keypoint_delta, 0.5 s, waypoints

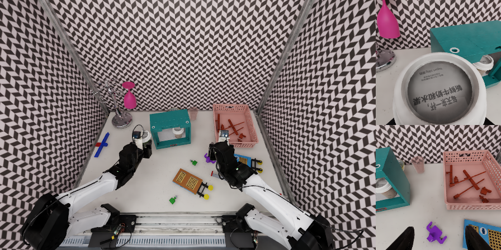R 142 661 421, 0 46 89, 100 4 -2, 63. L -235 699 468, 12 31 94, 99 -1 -12, 53. Camera 878, -1 77 64, 100 1 0

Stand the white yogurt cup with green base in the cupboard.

R503504497504513492495507496 L596538475432495519442498480
